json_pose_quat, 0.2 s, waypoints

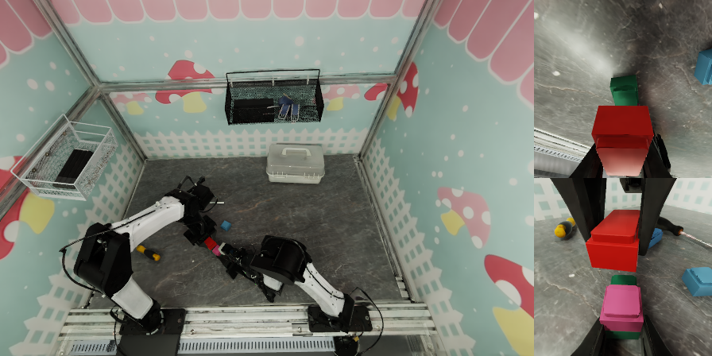R 221 103 19, 52 82 -24, 84 -54 0, 31. L 243 143 85, -14 -19 -97, 73 -68 2, 31. Camera -100 -79 898, 62 0 -79, -1 -100 -1
{"right": {"position": [0.221, 0.103, 0.019], "rotation": [0.296, -0.691, -0.378, -0.540], "gripper": 0.031}, "left": {"position": [0.243, 0.143, 0.085], "rotation": [0.058, 0.912, 0.393, -0.104], "gripper": 0.031}}

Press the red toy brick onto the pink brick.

{"right": {"position": [0.220, 0.102, 0.019], "rotation": [0.296, -0.692, -0.376, -0.540], "gripper": 0.000}, "left": {"position": [0.238, 0.128, 0.068], "rotation": [0.065, 0.875, 0.469, -0.105], "gripper": 0.000}}
